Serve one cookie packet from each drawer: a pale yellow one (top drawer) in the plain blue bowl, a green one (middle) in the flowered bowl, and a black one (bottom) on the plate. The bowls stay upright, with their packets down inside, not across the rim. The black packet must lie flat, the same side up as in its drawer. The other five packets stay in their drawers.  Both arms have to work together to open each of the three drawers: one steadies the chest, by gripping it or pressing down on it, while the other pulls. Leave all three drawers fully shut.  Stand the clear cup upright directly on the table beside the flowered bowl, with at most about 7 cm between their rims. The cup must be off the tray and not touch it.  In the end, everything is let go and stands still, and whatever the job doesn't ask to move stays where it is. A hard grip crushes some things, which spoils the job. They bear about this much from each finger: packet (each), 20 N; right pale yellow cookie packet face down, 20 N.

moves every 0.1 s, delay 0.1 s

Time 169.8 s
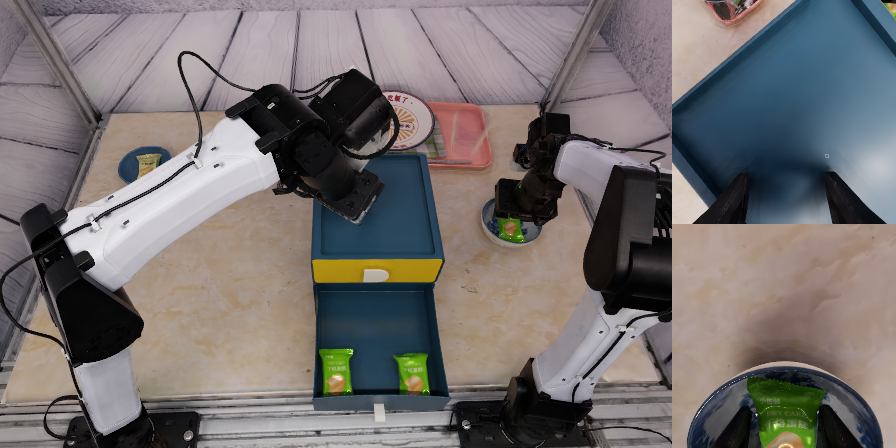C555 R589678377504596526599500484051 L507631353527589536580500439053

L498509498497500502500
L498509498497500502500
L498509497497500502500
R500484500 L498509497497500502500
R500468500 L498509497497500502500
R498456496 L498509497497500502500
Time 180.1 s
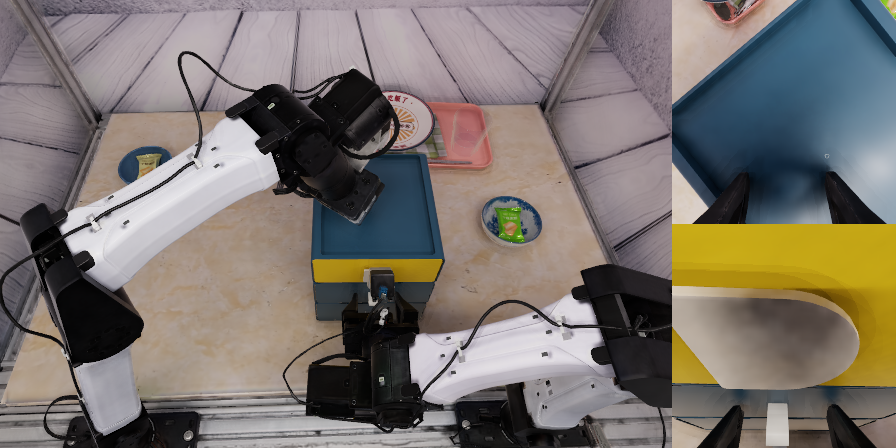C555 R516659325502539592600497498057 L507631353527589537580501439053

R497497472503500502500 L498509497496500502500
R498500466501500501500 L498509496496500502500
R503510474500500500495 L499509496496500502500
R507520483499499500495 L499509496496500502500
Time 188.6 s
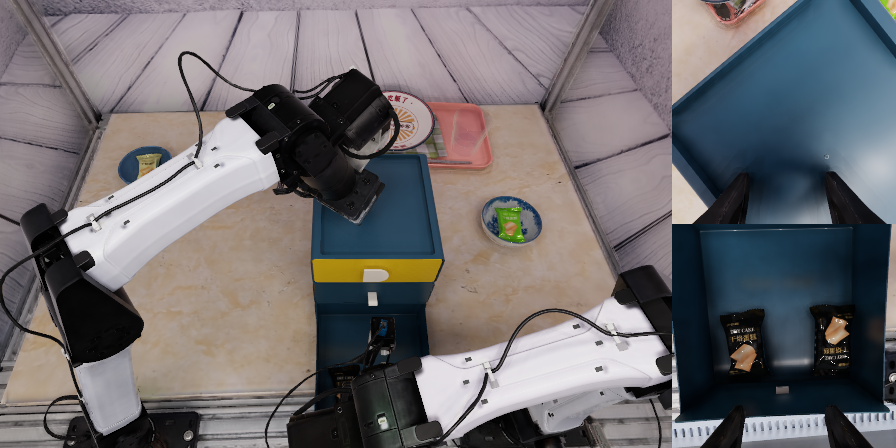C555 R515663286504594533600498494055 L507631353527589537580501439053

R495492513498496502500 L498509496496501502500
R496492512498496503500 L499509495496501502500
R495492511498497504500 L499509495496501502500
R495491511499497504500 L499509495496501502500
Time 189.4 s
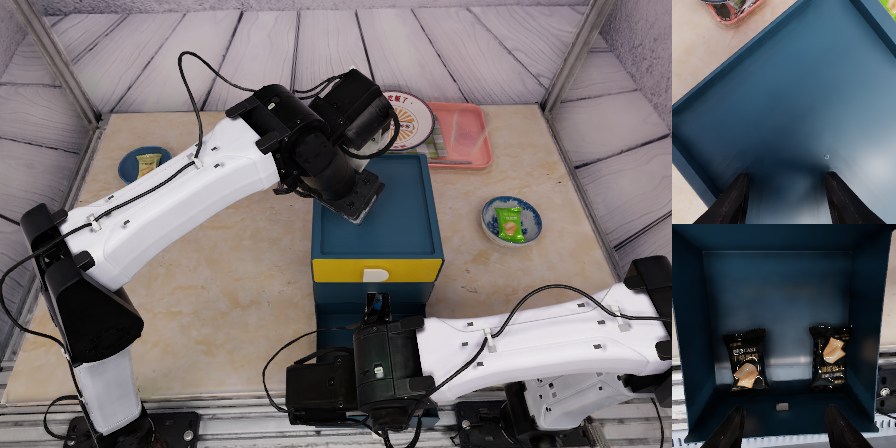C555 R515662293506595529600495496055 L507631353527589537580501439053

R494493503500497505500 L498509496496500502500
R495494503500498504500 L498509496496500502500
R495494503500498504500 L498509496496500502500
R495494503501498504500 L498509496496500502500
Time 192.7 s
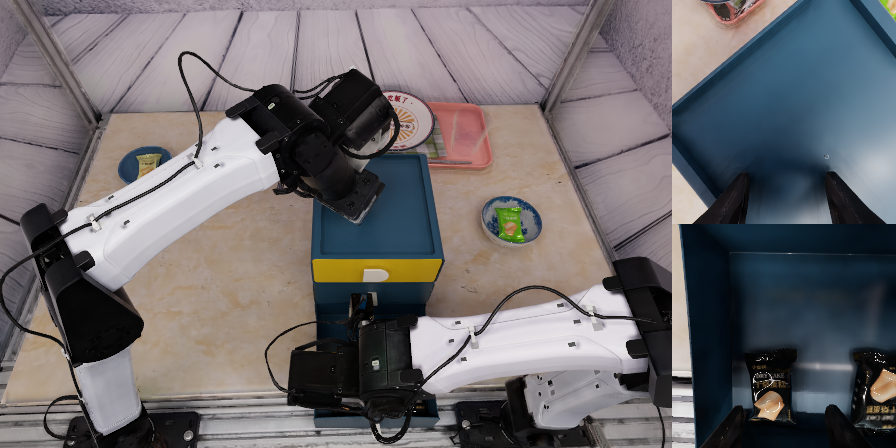C555 R508673297493595530600506502055 L507631353527589537580501439053

R485529500499498503500 L498509496496500502500
R485521499499498504500 L498509496496501502500
R486518499499499504500 L498509496496501502500
R489514499499499503495 L499509495496501502500
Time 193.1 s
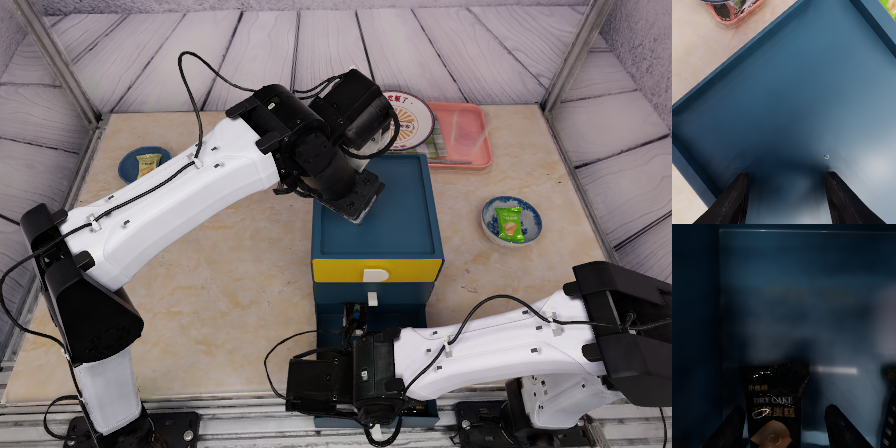C555 R506681297492595530600507503055 L507631353527589537580501439053

R491509499499499502495 L499509495496501502500
R492505499499499502495 L499509495496501502500
R494504499499499501495 L498509496496500502500
R496505498499499501495 L498509496496500502500
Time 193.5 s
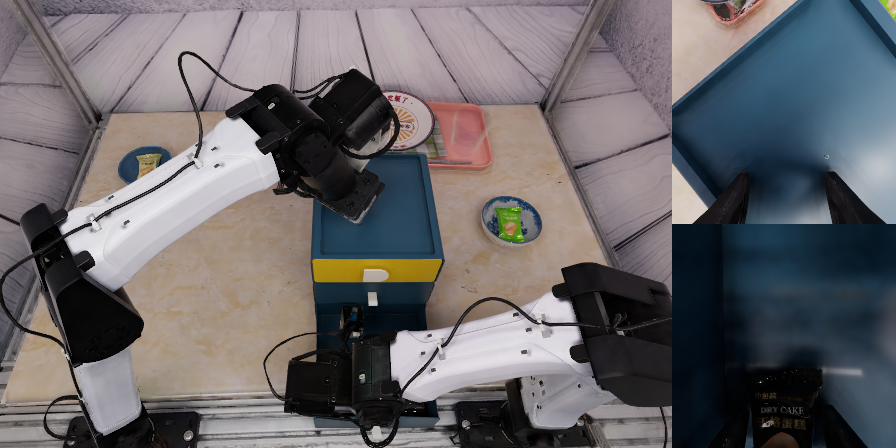C555 R505683297490595530600509503049 L507631353527589537580501439053

R496505498499499500495 L498509496496500502500
R497504498499499500495 L498509496496500502500
R498503498499499500495 L498509496496501502500
R498500499499499500495 L498509496496500502500
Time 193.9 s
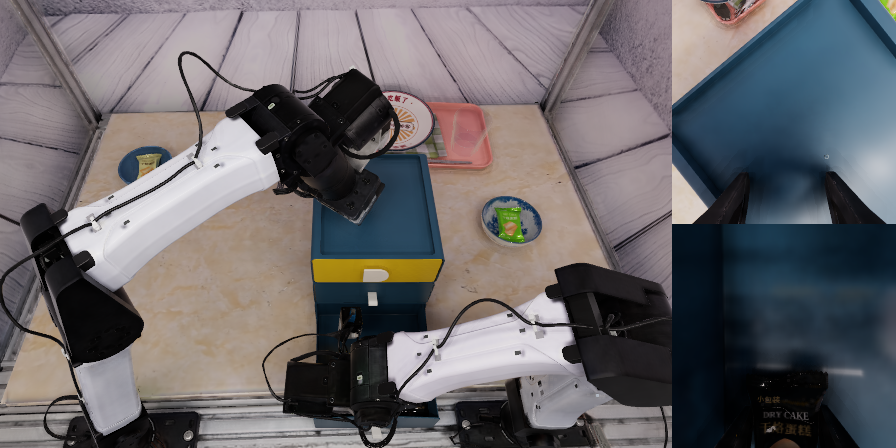C555 R504684297490595530600509503042 L507631353527589537580501439053

R498500498 L499509495496501502500
L499509495496501502500
L498509496496500502500
L498509496496500502500
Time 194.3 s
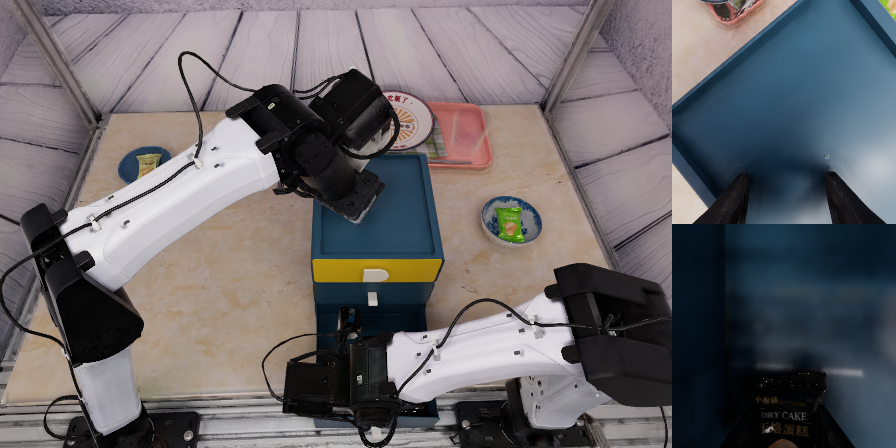C555 R504684297490595530599509504038 L507631353527589537580501439053

L498509496496500502500
R499499499499500500495 L498509496496501502500
R499498499499500500495 L498509496496500502500
R501484499499500500495 L499509495496501502500
R503471500499500500495 L499509495496501502500
R504453501500500500495 L498509496496500502500
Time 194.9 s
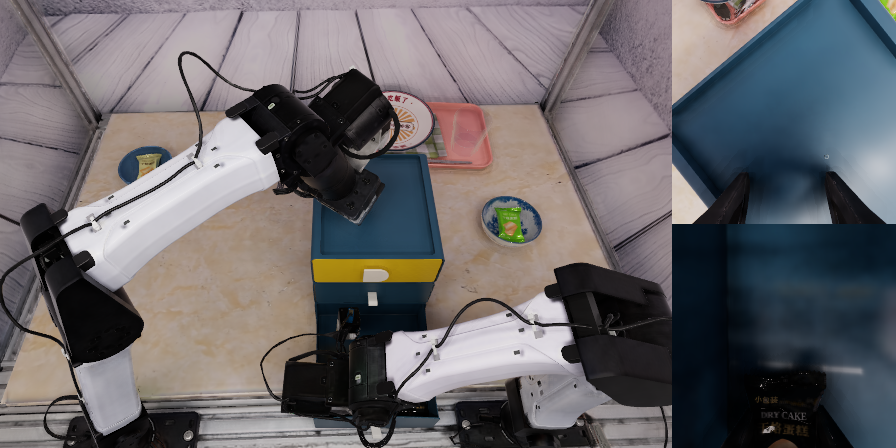C555 R503683297490595528600509504037 L507631353527589537580501439053

R506440502501500501508 L498509496496500502500
R508440503 L498509496496500502500
R513447503 L498509496496500502500
R516468503502501497500 L498509496496500502500
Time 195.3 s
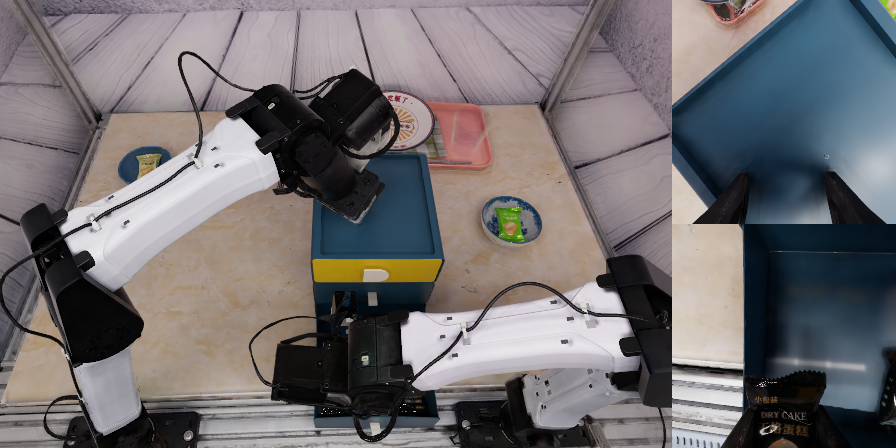C555 R501667296487595527599513504037 L507631353527589537580501439053

R516483503502501496500 L499509496496501502500
R513491503502501497500 L498509495496501502500
R508492503 L498509496496500502500
R505491503 L499509495496501502500
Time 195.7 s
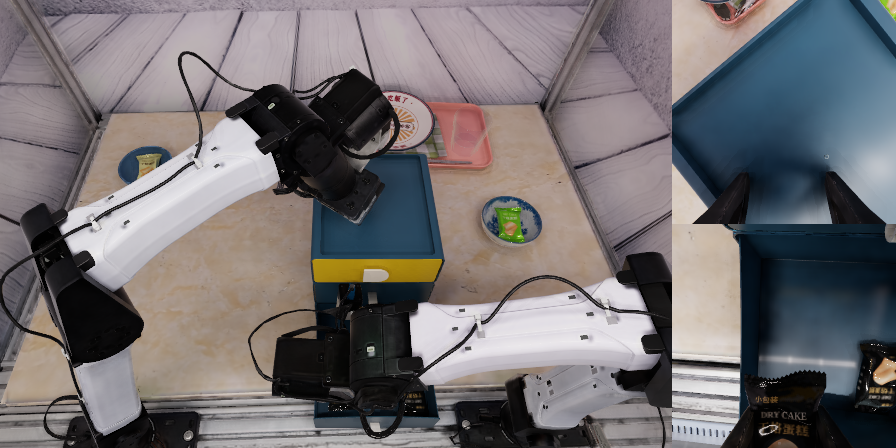C555 R504663296491596527600508504037 L507631353527589537580501439053

R503491504 L499509496496501502500
R502491504502501502500 L498509496496500502500
R500492504502501503500 L498509496496500502500
R500495504 L498509495496501502500
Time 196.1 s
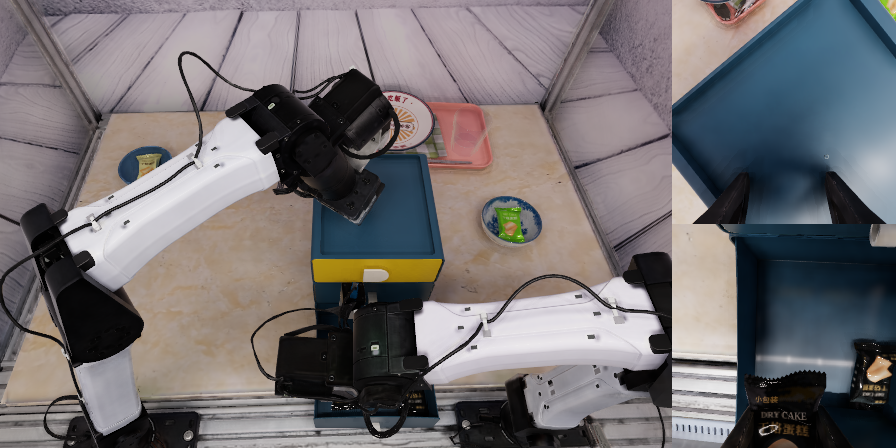C555 R505662296491596527600508504037 L507631353527589537580501439053

R500498503 L499509495496501502500
R500500502 L499509495496501502500
L498509496496500502500
L498509496496500502500
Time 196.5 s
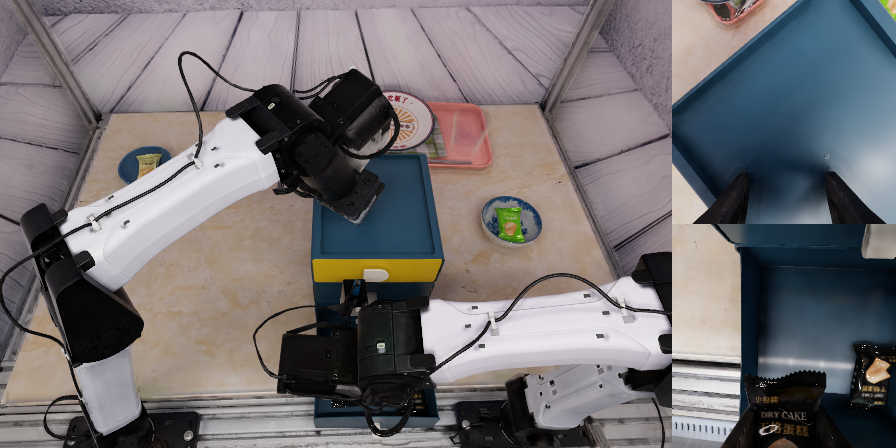C555 R505660297490595529599510504037 L507631353527589537580501439053

L498509496496500502500
L498509496496500502500
R508489504502501500500 L498509496496500502500
R516477508504502499500 L498509496496500502500
R516476507504502499500 L498509496496500502500
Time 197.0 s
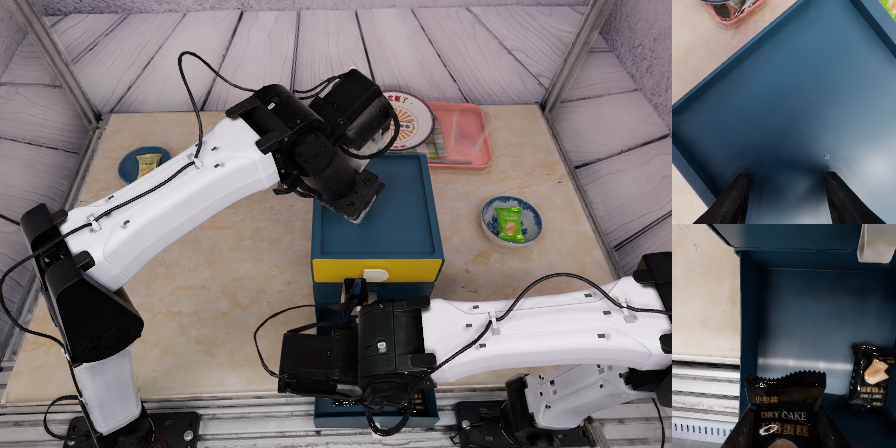C555 R505659297490595530599510504037 L507631353527589537580501439053

R520471509505503499500 L498509496496500502500
R524471511506503497500 L498509496496501502500
R529467513506504497500 L498509495496501502500
R523474511505503497500 L499509495496501502500
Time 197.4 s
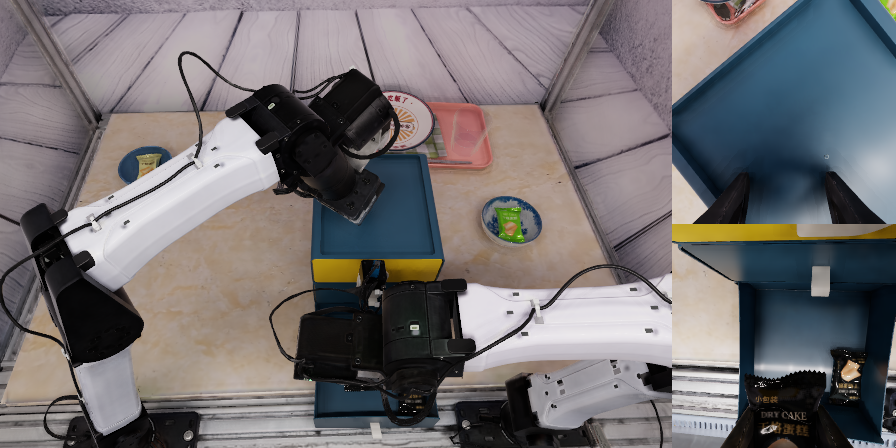C555 R510650301489593535599511502037 L507631353527589537580501439053

R524474512505503496500 L499509495496501502500
R525474514506502495500 L498509496496500502500
R528469518507503496500 L498509496496500502500
R523475514506501497500 L498509496496500502500
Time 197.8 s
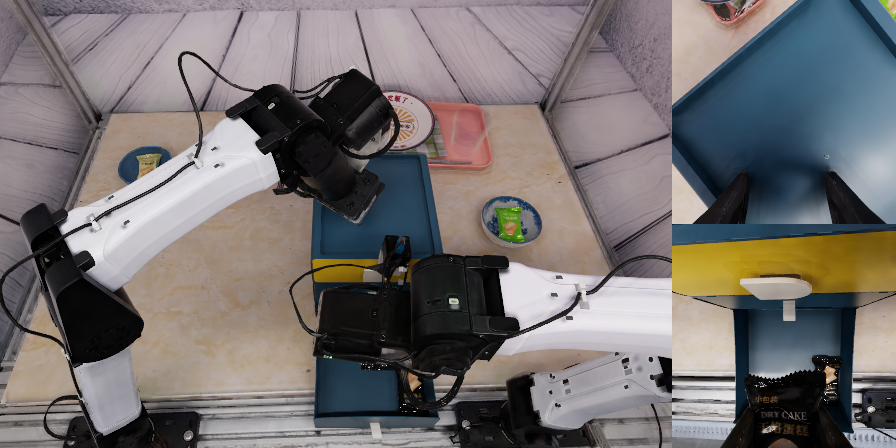C555 R516640305491591540599511497037 L507631353527589537580501439053

R523476516506500496500 L498509496496501502500
R523477519506500494500 L498509496496500502500
R524473525506500494500 L499509495496501502500
R519479519505499495500 L499509495496501502500
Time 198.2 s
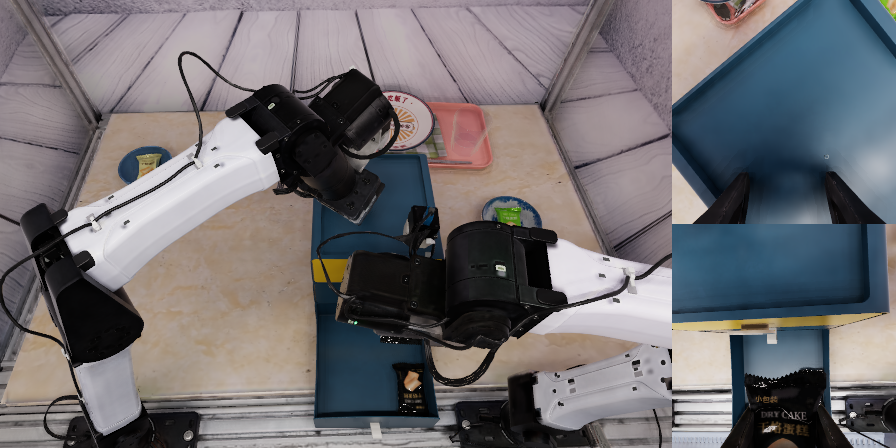C555 R523632311493589546599511494037 L507631353527589537580501439053

R519481521505498495500 L498509495496500502500
R518482524505497495500 L498509496496500502500
R519478532506498495500 L498509496496500502500
R513482524505497496500 L498509496496500502500
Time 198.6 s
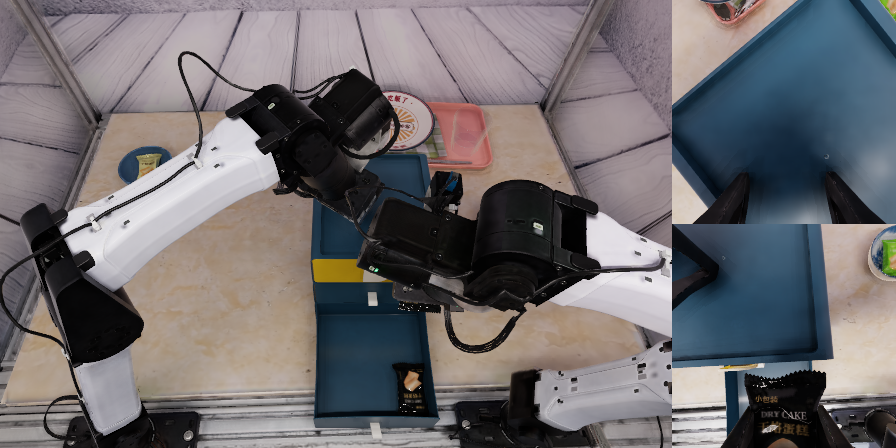C555 R529625319497586550599509490037 L507631353527589537580501439053

R510485525505496496500 L498509496496500502500
R510487530505495496500 L498509496496500502500
R511486538505496497500 L498509496496500502500
R504488529504495498500 L498509496496500502500
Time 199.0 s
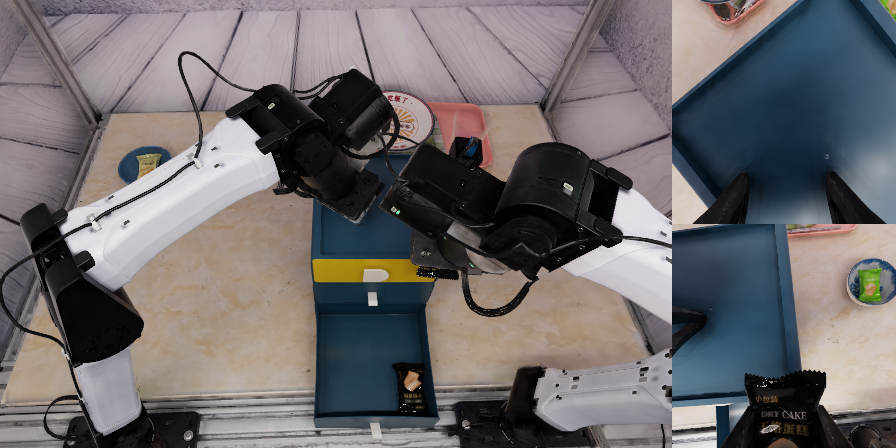C555 R536620329502584554599506488037 L507631353527589537580501439053

R498490531504493499500 L498509496496500502500
R495492535503493500500 L498509496496500502500
R497493544504494500500 L498509496496500502500
R491495535503493501500 L498509496496500502500
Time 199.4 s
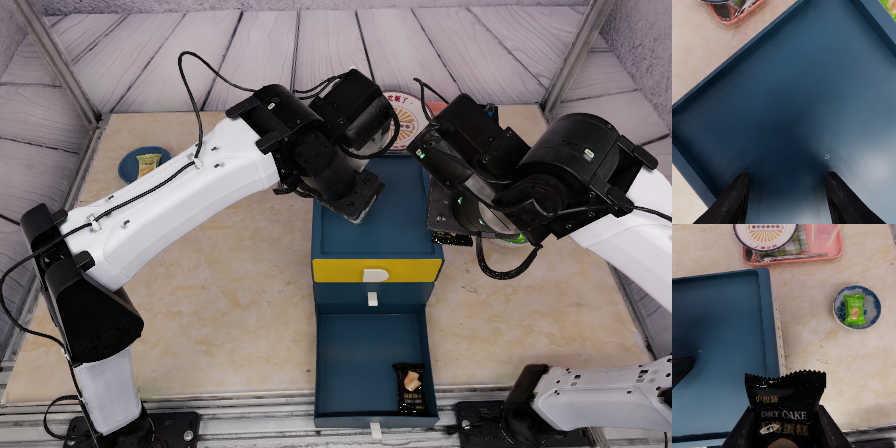C555 R541616339504582558599504487037 L507631353527589537580501439053

R488496536503492501500 L498509495496501502500
R489496540503492501500 L498509495496501502500
R492496548504493502500 L499509495496501502500
R490497539504493502500 L499509495496501502500
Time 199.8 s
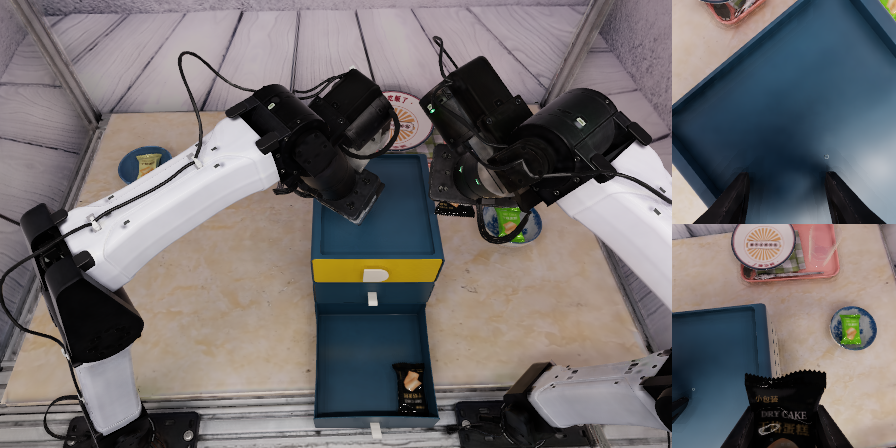C555 R543615349506580560599502487037 L507631353527589537580501439053

R487498540504492502500 L498509496496500502500
R487497544505492503500 L498509496496500502500
R489498551505493503500 L498509496496500502500
R489499542504494503500 L498509496496500502500
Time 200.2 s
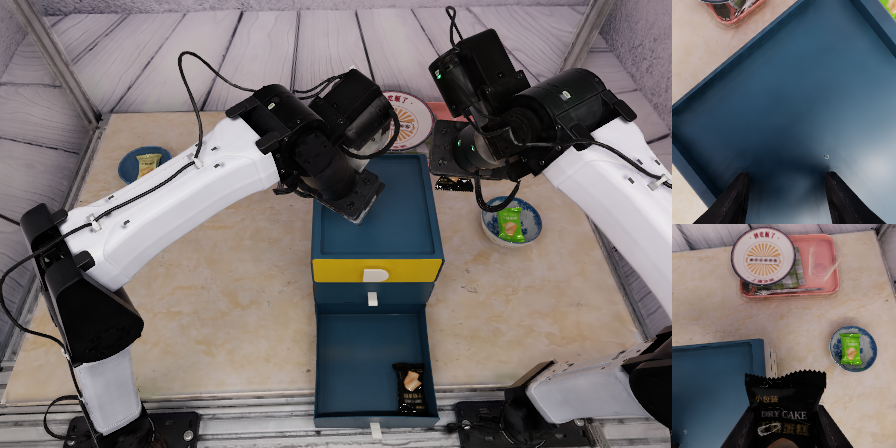C555 R545615361506579561599501488037 L507631353527589537580501439053

R486500542505493503500 L498501496496500502500
R487500545505492503500 L498492496496501502500
R489501553506493503500 L498484496496500502500
R488501544505493503500 L498484495
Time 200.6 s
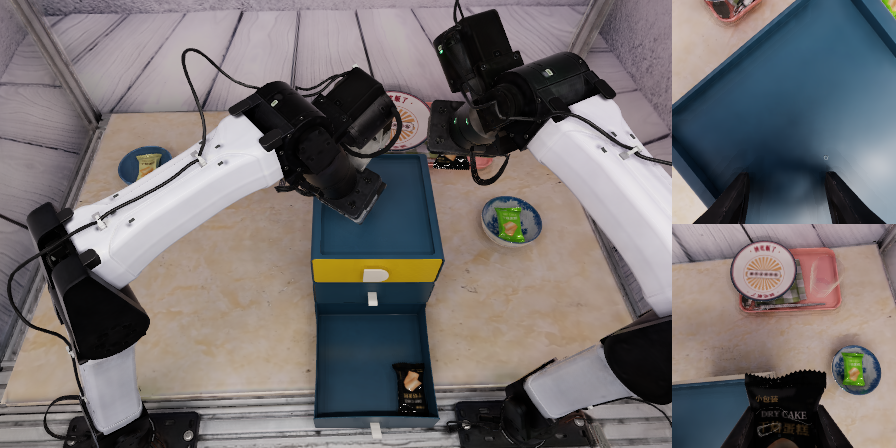C555 R545616372506578563599501489037 L507631353526590535579501439053

R486503543505493503500 L496476493
R487502545506493503500 L495469493500499498500
R488503553506493503500 L496462494501498497500
R488504544505494502500 L496467495502498497500
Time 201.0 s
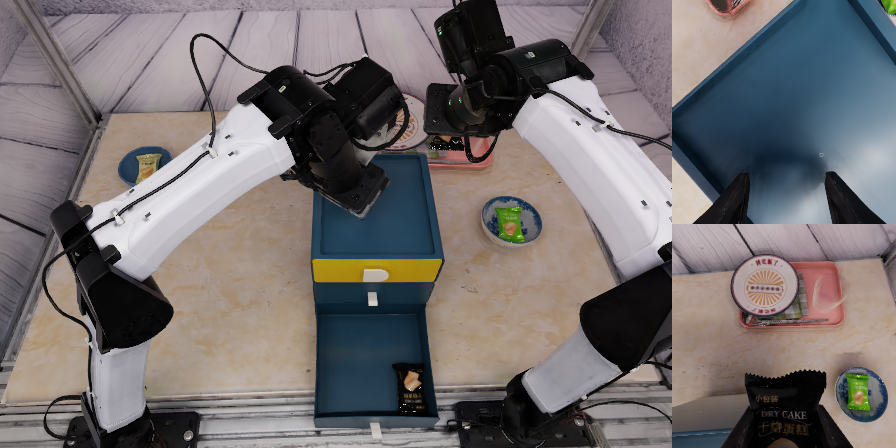C555 R546618383505577564600501491037 L508628353524592533579501439053

R487507544505493502500 L496474484502494497500
R487507545506493503500 L495481474501491498500
R488508553507493503500 L497480467503488497500
R488508544506493503500 L494476475504489496500
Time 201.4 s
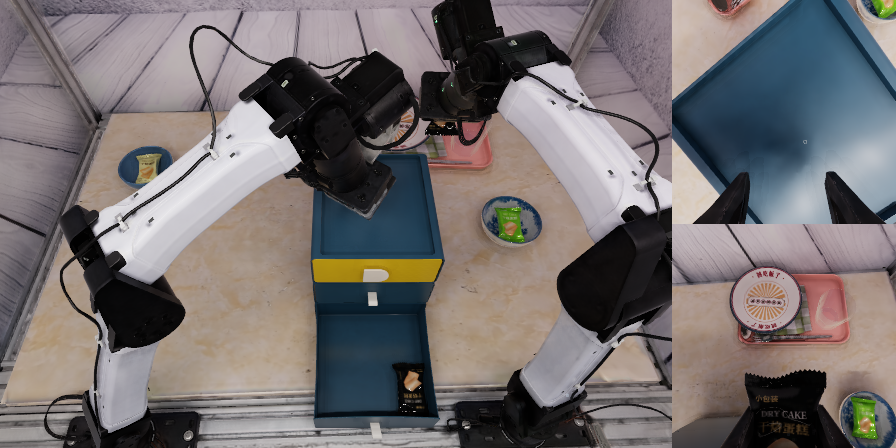C555 R546621395505575566600500493037 L509626349522592532581501441053

R486510544505493503500 L492474473505487494500
R486511545506492503500 L491474469507486493500
R486512552507492503500 L491478462507485493500
R487513542505493502500 L496476471507488492500
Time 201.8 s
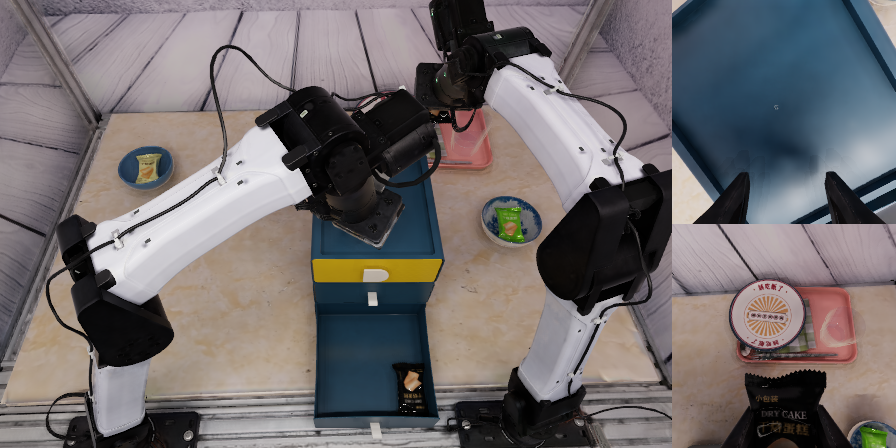C555 R546625406503574567600501495037 L510628338516593533585504448053

R486515542505493502500 L498477474507488490500
R485515543506492502500 L498481474507487491500
R485518549506492503500 L496485468507486492500
R487517540505493502500 L498480474507489491500
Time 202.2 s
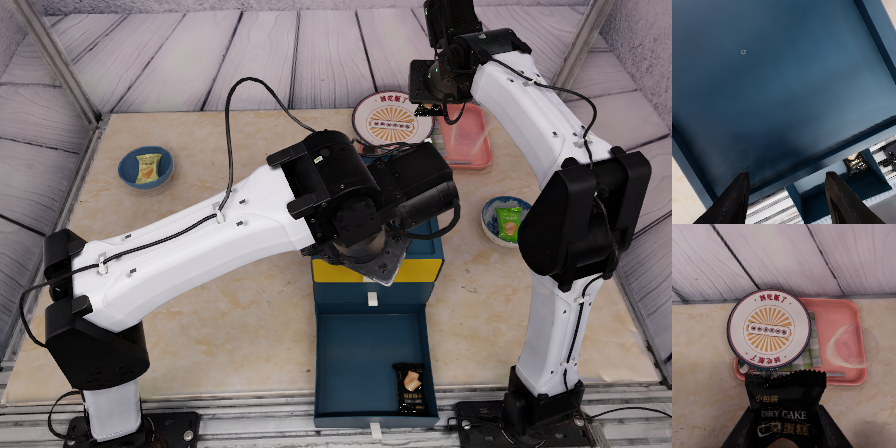C555 R545630416502573569600500497037 L511630326513592537589506454053

R486520539505492502500 L496484472506489490500
R485521539505491502500 L495487472506488491500
R484523546506491503500 L495489468506487491500
R486520539506492503500 L498483476506489490500
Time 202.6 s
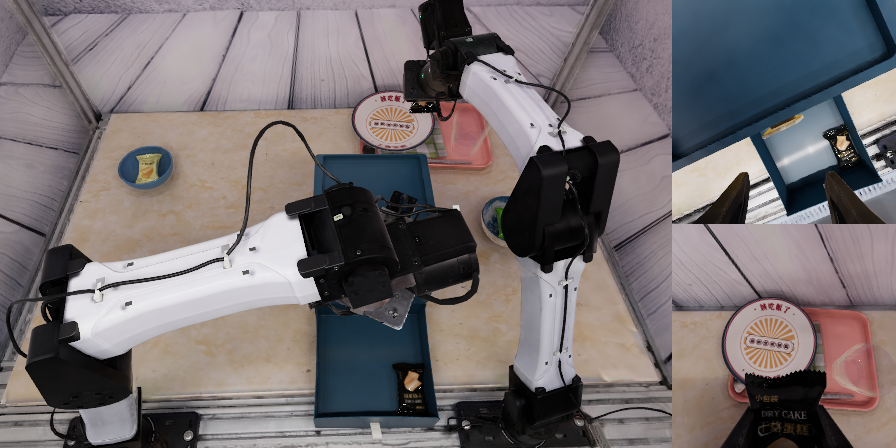C555 R544637426500572570600499500037 L512633314511591540591507459053

R485525536505492502500 L496486478505488491500
R484526536505491502500 L495489477506488491500
R483528543506490502500 L495494472506487492500
R485525535505491502500 L495493477505490493500
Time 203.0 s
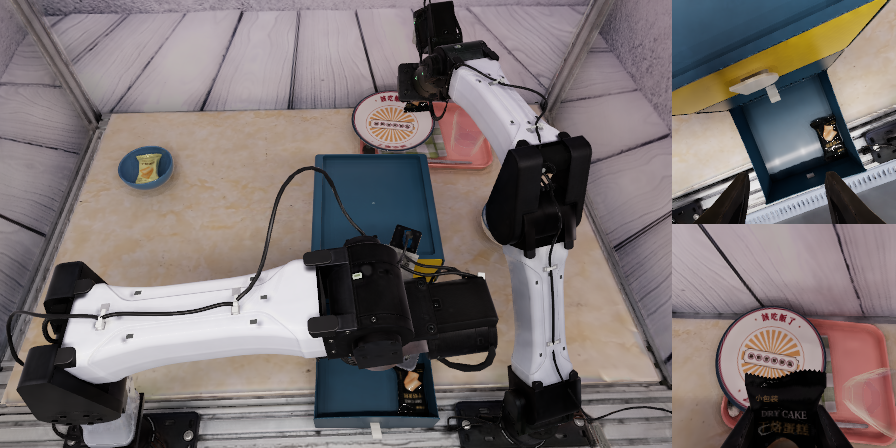C555 R543644435498571571600499504037 L514636304511590543594505465053

R486529531504491502500 L496495478505489493500
R485530530505490502500 L496501479505488494500
R483532535506489503500 L496508474506488496500
R484528529505490503500 L496505480505490497500
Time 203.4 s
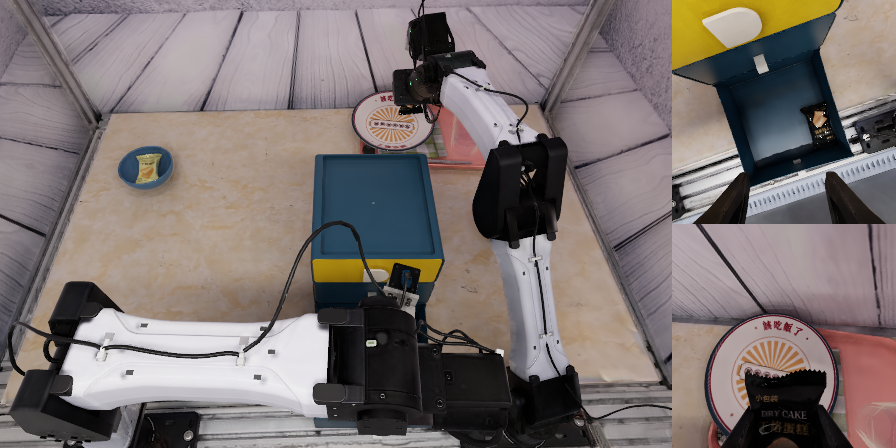C555 R541652443495570571600499508037 L515639293512588546596502471053

R485528523505490502500 L496507482506490497500
R486525518505490502500 L496509483506489496500
R485524518506489502500 L496514479507488496500
R487525515504490502500 L497509483506491496500
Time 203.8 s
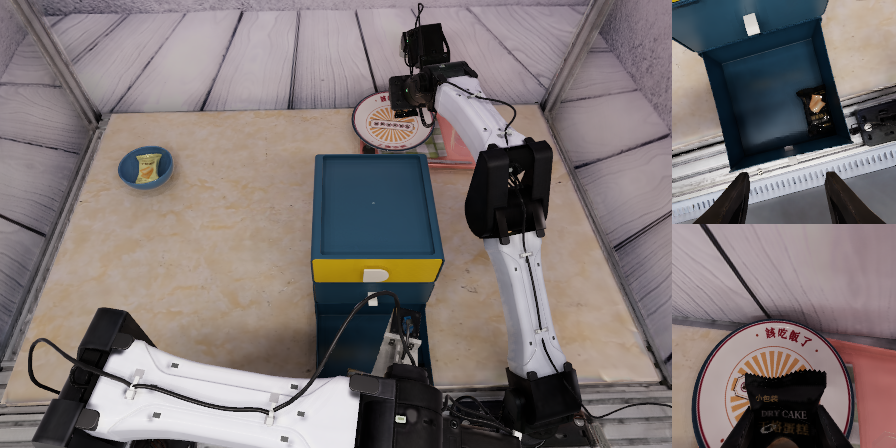C555 R540658448492568573599498513037 L515646284508587548597503478053

R488541511502492502500 L498511489506490496500
R489548508501493502500 L499509495506490495500
R489544507501494502500 L500505499506491495500
R489534508503494502500 L501506498506493495500
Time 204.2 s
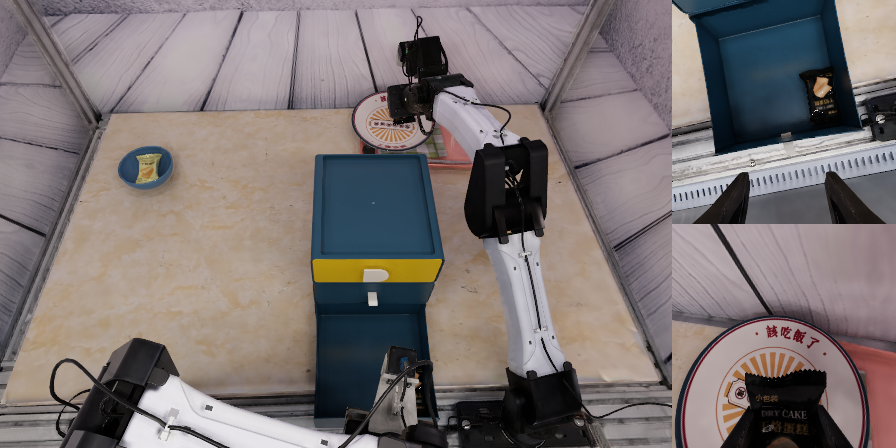C555 R540666449490568572599498516037 L515655278504586552599505485053

R489525509504495503500 L501504496505494495500
R490523508504495503500 L501503496505495495500
R490521507503495503500 L502500498505495495500
R490520506502495503500 L501498501505496496500
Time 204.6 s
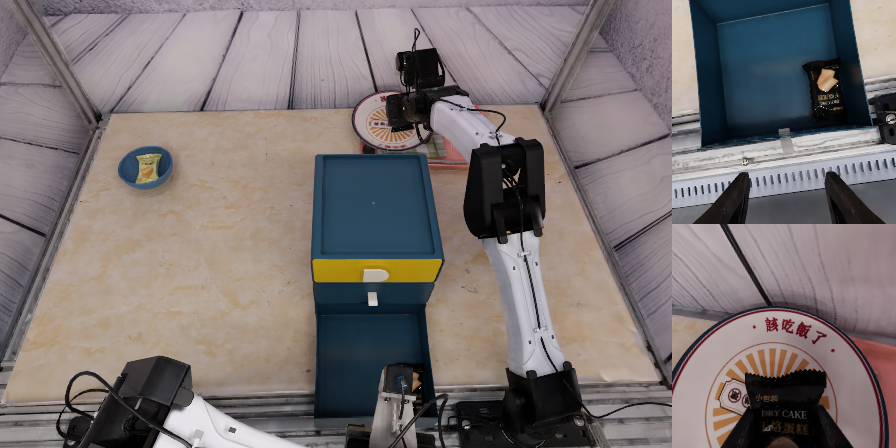C555 R539671450489567573599498516037 L515660275502584554599504489053

R490518505502495502500 L501496503504496496500
R490518504501495502500 L501496504504497496500
R491519503501495502500 L501497503504497497500
R491519503500495502500 L501497503505498497500
